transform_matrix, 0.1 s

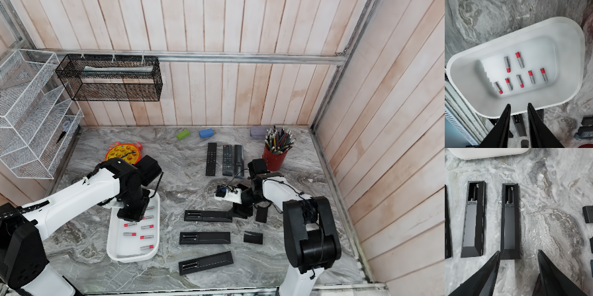R 324 -140 53, 5 60 -80, 100 -3 4, 59. L 255 157 113, 1 8 -100, 99 -14 -1, 27. Camera -86 -97 879, 64 -1 -77, 2 -100 3
right matrix: 0.001 0.999 0.047 0.324 0.800 -0.029 0.599 -0.140 0.600 0.037 -0.799 0.053; gripper: 0.059
left matrix: 0.136 0.991 0.005 0.255 0.988 -0.136 0.077 0.157 0.077 -0.005 -0.997 0.113; gripper: 0.027

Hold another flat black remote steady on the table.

right matrix: -0.002 1.000 -0.001 0.308 0.766 0.002 0.643 -0.135 0.643 0.001 -0.766 0.059; gripper: 0.060
left matrix: 0.136 0.991 0.007 0.255 0.988 -0.136 0.077 0.157 0.077 -0.004 -0.997 0.113
